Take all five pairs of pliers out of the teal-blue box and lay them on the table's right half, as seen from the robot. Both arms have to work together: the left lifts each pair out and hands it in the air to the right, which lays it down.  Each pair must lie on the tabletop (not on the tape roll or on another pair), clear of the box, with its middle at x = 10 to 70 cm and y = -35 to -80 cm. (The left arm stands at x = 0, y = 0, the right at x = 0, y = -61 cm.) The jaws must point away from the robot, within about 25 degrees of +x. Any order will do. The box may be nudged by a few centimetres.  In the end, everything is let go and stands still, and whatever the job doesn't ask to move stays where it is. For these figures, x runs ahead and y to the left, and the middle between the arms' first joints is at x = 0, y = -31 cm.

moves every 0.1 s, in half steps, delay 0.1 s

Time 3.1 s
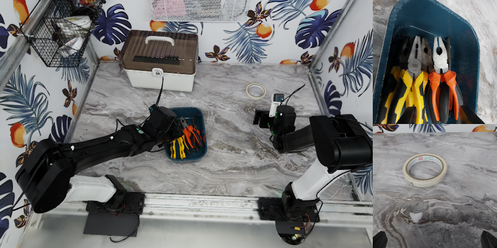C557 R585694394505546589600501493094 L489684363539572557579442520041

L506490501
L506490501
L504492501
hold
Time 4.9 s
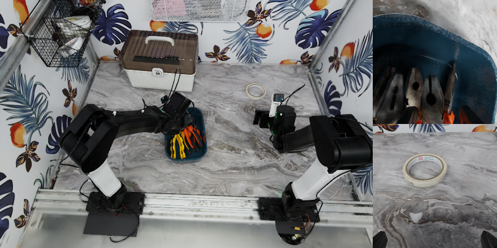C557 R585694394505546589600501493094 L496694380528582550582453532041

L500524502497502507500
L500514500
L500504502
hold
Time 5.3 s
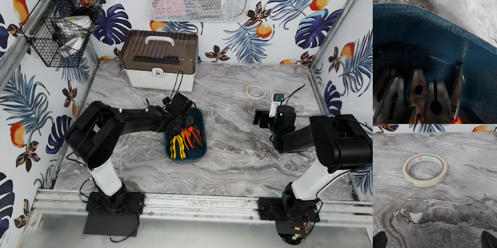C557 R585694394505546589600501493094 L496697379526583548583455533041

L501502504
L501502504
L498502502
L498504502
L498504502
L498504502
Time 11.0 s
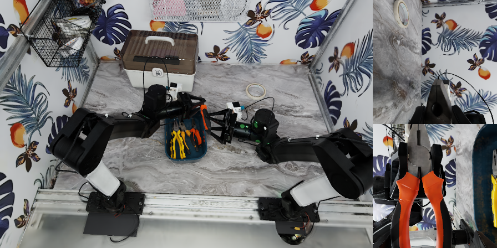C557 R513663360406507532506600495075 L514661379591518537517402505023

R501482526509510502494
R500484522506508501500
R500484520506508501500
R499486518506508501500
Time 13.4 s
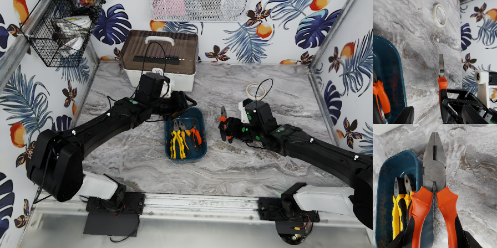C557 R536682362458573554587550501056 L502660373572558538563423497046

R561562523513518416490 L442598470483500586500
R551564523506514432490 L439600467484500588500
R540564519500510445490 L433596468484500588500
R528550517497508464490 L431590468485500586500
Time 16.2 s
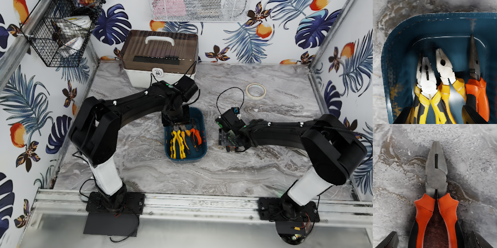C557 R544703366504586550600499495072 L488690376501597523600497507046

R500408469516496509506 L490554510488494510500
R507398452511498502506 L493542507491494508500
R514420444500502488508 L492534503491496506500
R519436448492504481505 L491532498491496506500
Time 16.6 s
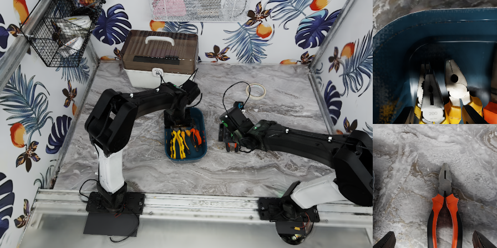C557 R541684363496579561600507498079 L488698376496598517600503508046

R525472461488506480500 L491522498495496505500
R531500468487506482500 L492514499
R530516476489504486500 L494508499
R521516482490502492500 L494506499
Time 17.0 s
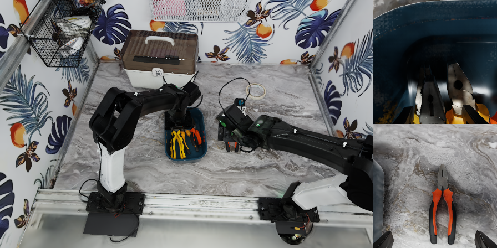C557 R542679360502580559600501496082 L488700376494599515600504508046

R514512487493500495500 L494506499
R512510488493500495500 L494506499
R510510490495500497500 L494506499
R507508493 L494506499
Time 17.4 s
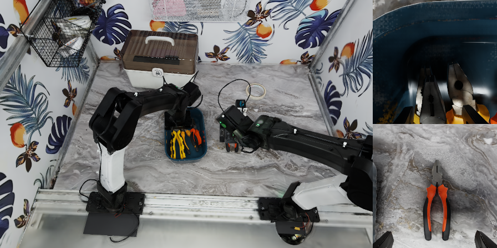C557 R543680359504581558600498495082 L488700376494599515599505509046

R503506495 L496504499
R503506495 L496504499
R503506495 L496502499
R502506498
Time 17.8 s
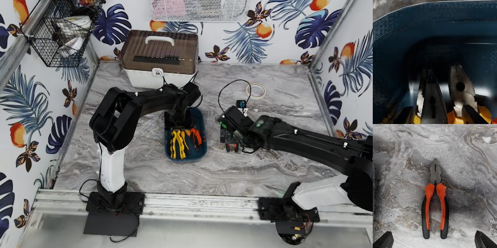C557 R544680358504582558600498495082 L487701376494599515599505510046

hold
hold
hold
hold
L500502498498502500460
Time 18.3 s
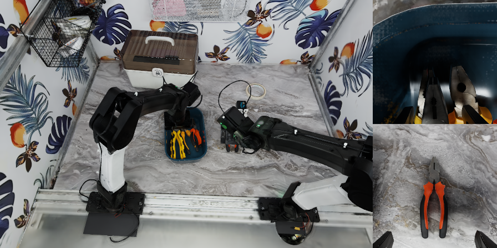C557 R544680358504582557600498495082 L487701376494599515599505510046

L500502498498502500460
L500502498498502500475
L502502498498502498478
L502502498498502498478
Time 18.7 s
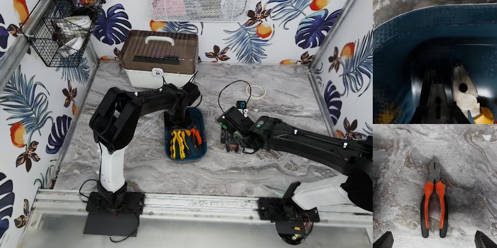C557 R544681358504582557600498496082 L487701376493599515599505510023

L502502498498500498478
L510464500508502490490
L517424503517504483490
R494494499498498513500 L529376503529506470490
R491488498498496525500 L542330506541508460490
R483478495497492547500 L550328509538508440490
R475466495496490566500 L556354506529508427490
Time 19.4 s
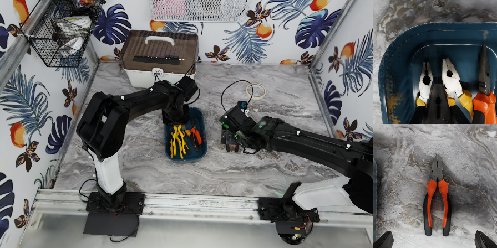C557 R544680357496583556600508495082 L489684377507596528599490508023

R464462494494486578505 L556400504517510417490
R454460492495480584505 L558424507510510413490
R448460491496476586500 L565424512511512404490
R443454490496476588500 L579408518514514398490
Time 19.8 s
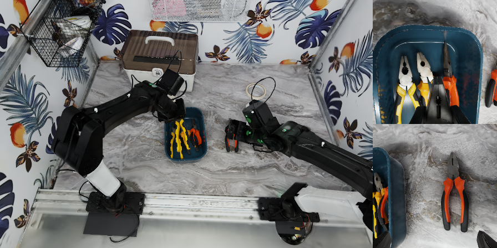C557 R543677356465577553589545495086 L491680375537589528591460509023

R439446491499476592500 L583390521518514391490
R439438491499476596500 L586378523522514388490
R441432491500476598505 L583374521522514386490
R444424492502476597505 L583370519524516386490
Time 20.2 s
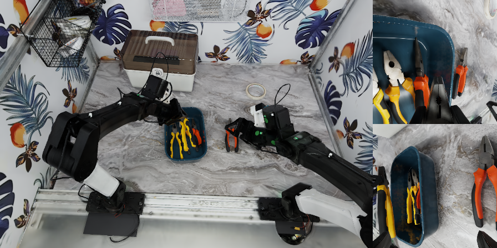C557 R539675355434558548563577494088 L497679376568568527567427513023

R446416492506476599505 L581364520524516388490
R450408491508478598500 L577360520526518387490
R458410494510480588500 L568366518526518398490
R464404494515482579500 L555368512527516405490
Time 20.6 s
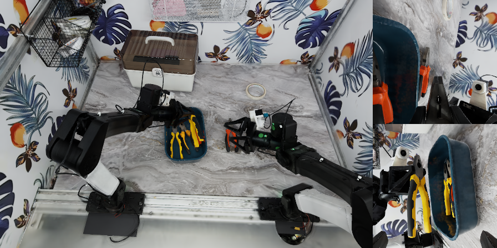C557 R533673354414527542525596489093 L505676378589537528534407516023

R477404498520486555500 L542372505529514425490
R486414499523490536500 L530376498532514441490
R491426498524492522500 L521382494533514457490
R495452497517494513500 L515392491533512469490
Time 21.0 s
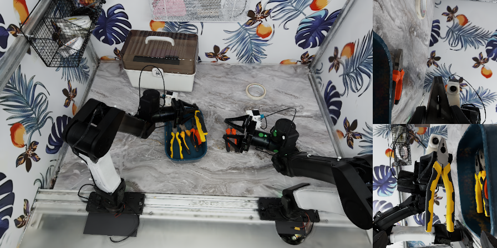C557 R531664354409506540504600494093 L508672380595516528512402515023

R498472498511496506500 L512410490528510476490
R498482498509498504500 L510422490525510481490
R498488500507498503500 L508426490525508483490
R500492502 L507432493524508485490
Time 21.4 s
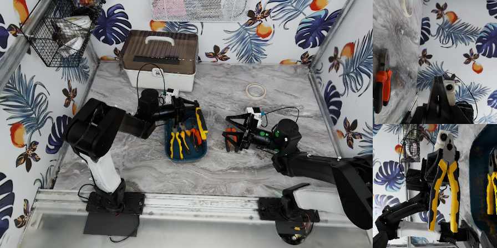C557 R530661354408502539501600498093 L509668380596511526508401512023

R500498500 L505438495522504488490
L504448499520502488490
L503460504517500491490
L503478506509500496490
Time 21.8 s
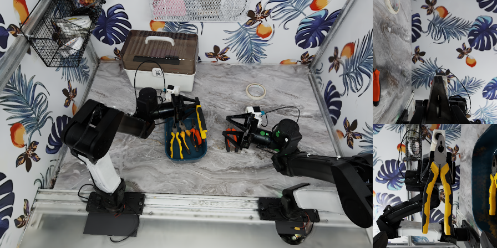C557 R530661354408501538500600499093 L509662379597504525503400504023

L501490506
L501496506
hold
L500504502
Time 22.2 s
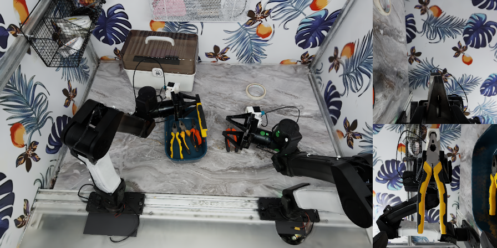C557 R530661354408501538500600499093 L510660379597502524501400502023

L500506502
L498506502
L500504502
hold
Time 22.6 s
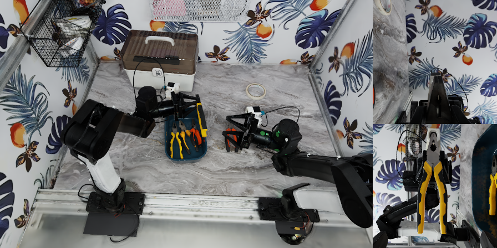C557 R530661354408501538500600499093 L510660379597503524502400503023

hold
hold
hold
R472500515
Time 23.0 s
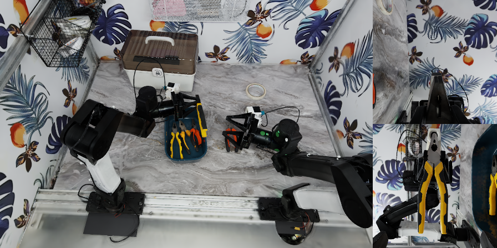C557 R530661354408501538500600499093 L510660379597503524502400503023

R446498528498498500500
R412496543498498500489
R396488556502502502489
R410484551505506503488
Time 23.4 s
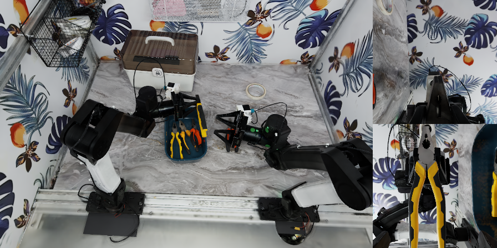C557 R518662358406504533503600495083 L510660379597503524502400503023

R433484547505510505494
R469488532505512505486
R488490521503510504489
R498492513503508504494
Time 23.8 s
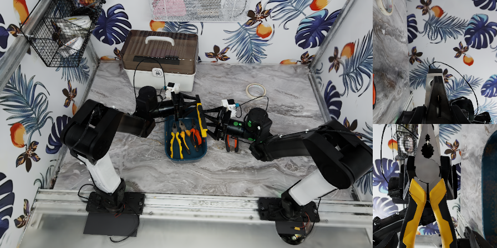C557 R510662362406504535502600496066 L510660379597503525502400503023

R498490509503504504500
R497490507
R497490505
R496492503503502504460
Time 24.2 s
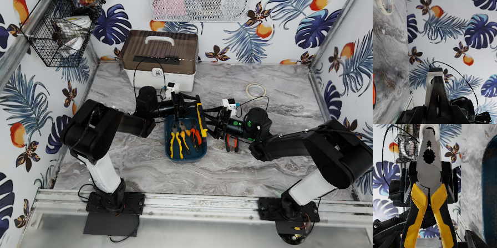C557 R510661363407503537502600497066 L510660379597503525502400503023

R498496502500502502460
R498500500498500500460
R498500500498500500460
R498500500498500500460
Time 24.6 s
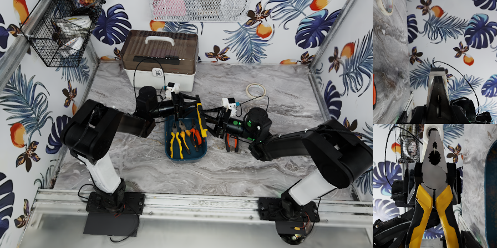C557 R510661363407502537501600498052 L510661380597503525503400503023

L498500500500500498520
L496500499500500498520
R525502491500502498490 L481500495502500500517
R552496482504500497490 L466508490
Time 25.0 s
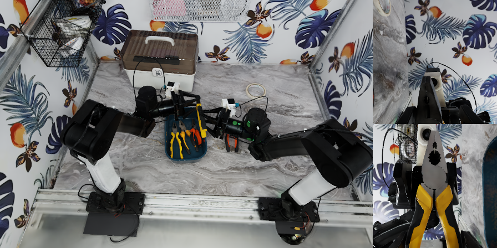C557 R509661363407503537501600496052 L510659380597502525501400502042

R586514480507504474490 L448516481499500516500
R610538482511510451490 L431532476497498529500
R608556488514514430490 L442558474493500548500
R593560487520508421490 L462600468481504562500
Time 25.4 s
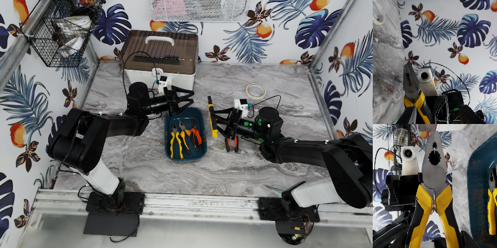C557 R525663364413516546517599497052 L501650379596503529506401490042

R585572488517506414490 L474626470473504572500
R587570496518508409490 L472630471471500576500
R592558501522510409490 L469628467474498578500
R594548503524510408490 L466626461474498580500
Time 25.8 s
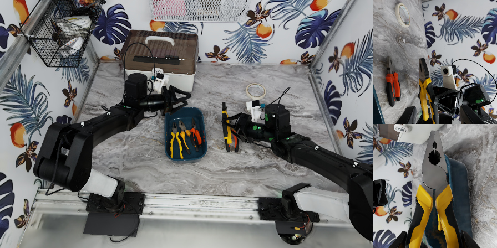C557 R536675362429549551556583497052 L500656378591529530533406491042

R597542508526510410490 L464622460474498580495
R600536512526510410490 L458618459476498582495
R602532514528510411490 L454612460478498581500
R601526518528510411490 L450610458478498581500
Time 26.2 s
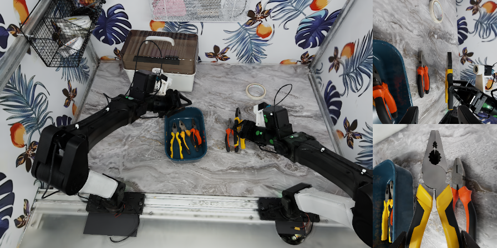C557 R550685362460571557586551497052 L498662376577556531560421492037

R591534520522508419490 L448608459479496583500
R585552519510508423490 L446612459477496584500
R565572512495504438490 L442612460477496586500
R548576505485502454490 L436612461477494586500
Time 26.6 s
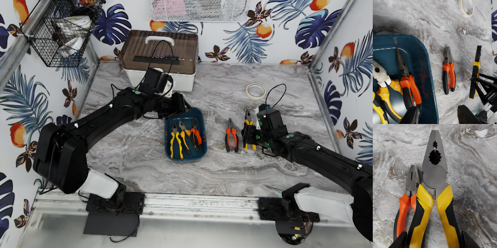C557 R561694363490580559599516496052 L497667374557575533581442493037

R530556507488500470490 L433604459479494585495
R516538511492498481490 L432598460479494583495
R507520517498498488490 L432590462480494577500
R504510520501498492490 L432584464480494569500
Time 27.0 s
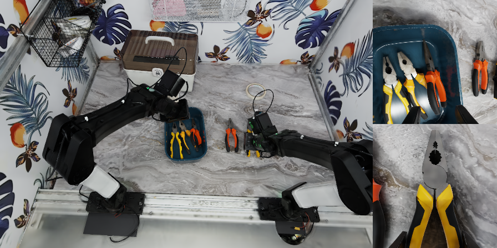C557 R565706361501588548600502495052 L495673372532588534594468494033

R500500524503500495490 L435572465480496555500
R502504520501500496490 L441562468479496542500
R500500500500500500490 L500500500500500500500
L500500500500500500500
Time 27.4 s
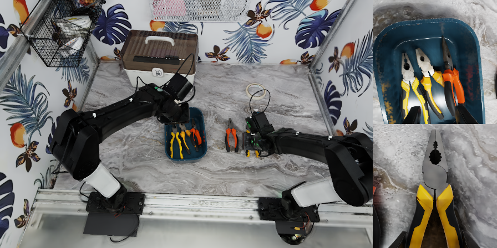C557 R564706362503588547600500495052 L492676372522591535598479496033

R502490498 L499504496
R502490498 L487520486491500508500
R502490498 L480534477486500513500
R502490498 L477540476484500515500
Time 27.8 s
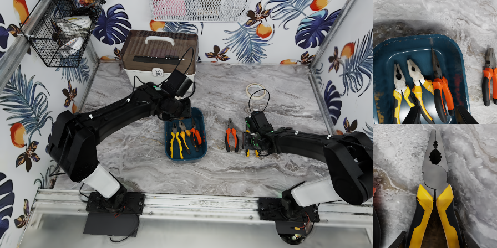C557 R564706362503588547600499495052 L495671374527587541596473494033

R502490498 L477540474483500515500
R502490498 L477540474483500515500
R500492500 L477540476484500515500
R500494502 L480536479486502513500
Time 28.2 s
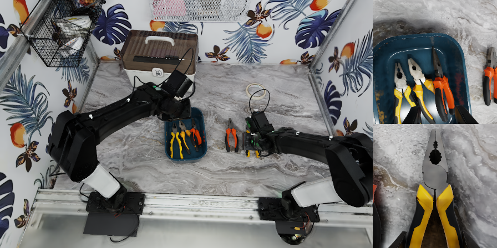C557 R564705362502588547600500496052 L494672373526588539596474495033

R501496504 L485532483488502510500
R501498504 L487528486491500508500
R498498502 L492520491493500505500
R499498504 L495510497
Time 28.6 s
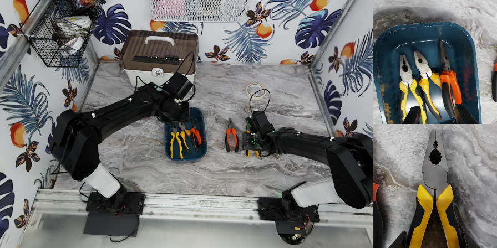C557 R564705361502588547600500496052 L492676371522591535598478496033

R499498504
R499498504
R498498502 L502496502
L502496502
R499498504 L493510493499500506500
L483524483496500513500
R499498504 L471542473492500524500
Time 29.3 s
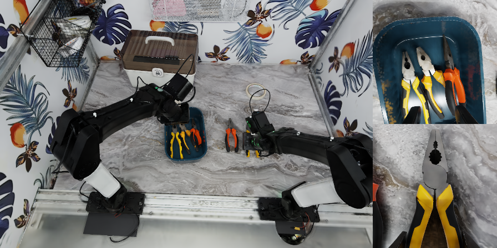C557 R564705362502588547600500496052 L492677370520592533598480496033

L459556465491500530500
L460552469492498532500
L461544475493498528500
L473524487498496521500
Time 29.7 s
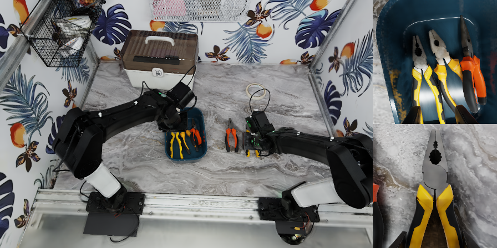C557 R564705362502588547600500496052 L488685365509596527600492495033

L479514494501496514500
L485506497502496510500
L487506498501498508500
L487506498501498508500
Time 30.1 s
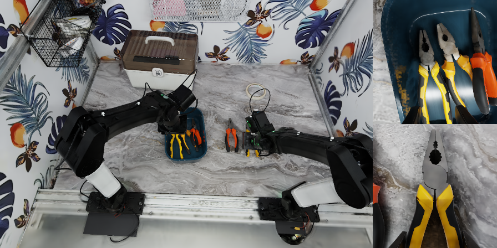C557 R564705362502588548600500496052 L487686365506596527600494496033

L489506498501498506500
L489504498501498506500
L494502499
hold
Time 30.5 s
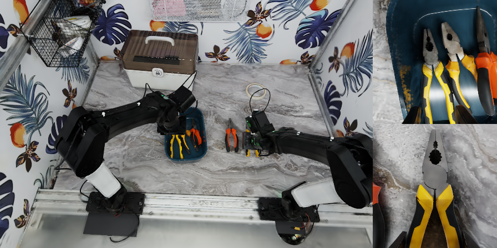C557 R564705362501588548600501496052 L485686364504596528600497497033

hold
hold
hold
hold
R502500498500500498517 L497518525495494505500
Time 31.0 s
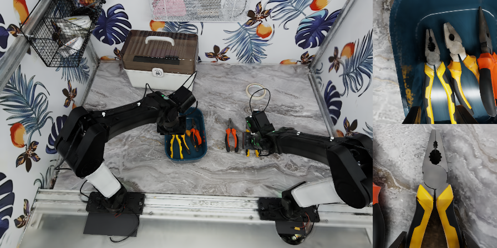C557 R564705362501588548600501496052 L485686364503596528600498497033

R502500498500500498517 L493534550488486510500
R502498500500500498516 L492558569481482516500
R506506489493500497500 L490566579479478518500
R508484476502500502500 L493562550481486516500
